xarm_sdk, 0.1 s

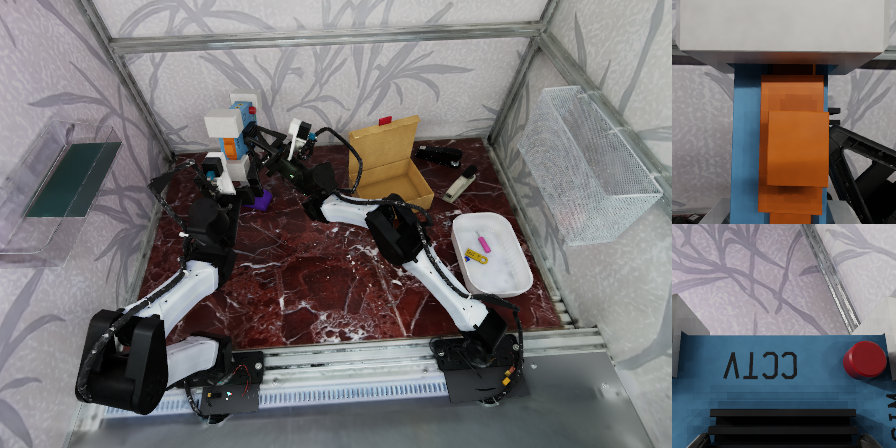R 451 196 316, 34 68 65, 93 -15 -32, 64. L 373 238 303, 98 -8 16, -8 -100 2, 89. Camera -199 32 872, 57 -2 -82, -6 -100 -2
right.set_servo_cartesian([451.3, 195.9, 315.8, -26.1, -43.3, -80.8])
right.set_gripper_position(583)
left.set_servo_cartesian([372.9, 238.3, 303.5, 6.2, -80.6, 169.1])
left.set_gripper_position(809)

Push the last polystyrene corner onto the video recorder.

right.set_servo_cartesian([455.1, 192.1, 316.7, -25.9, -42.7, -82.4])
right.set_gripper_position(203)
left.set_servo_cartesian([370.7, 239.2, 294.1, 5.2, -82.6, 170.5])
left.set_gripper_position(812)
